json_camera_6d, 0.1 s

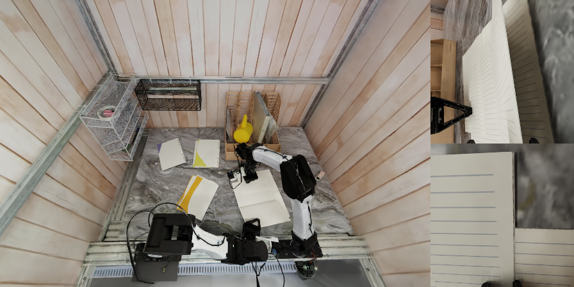R 178 206 955, 0 72 69, -17 -68 71, 17. L 185 357 758, 55 -24 80, -2 95 30, 37. Camera 884, 1 -63 -77
{"right": {"position": [0.178, 0.206, 0.955], "rotation": [-0.985, 0.121, -0.122, -0.172, -0.683, 0.710], "gripper": 0.017}, "left": {"position": [0.185, 0.357, 0.758], "rotation": [0.835, 0.184, -0.519, -0.023, 0.954, 0.300], "gripper": 0.037}}

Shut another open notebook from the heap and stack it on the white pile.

{"right": {"position": [0.178, 0.206, 0.955], "rotation": [-0.985, 0.120, -0.122, -0.172, -0.684, 0.709], "gripper": 0.016}, "left": {"position": [0.190, 0.333, 0.746], "rotation": [0.726, 0.110, -0.679, 0.128, 0.948, 0.290], "gripper": 0.018}}
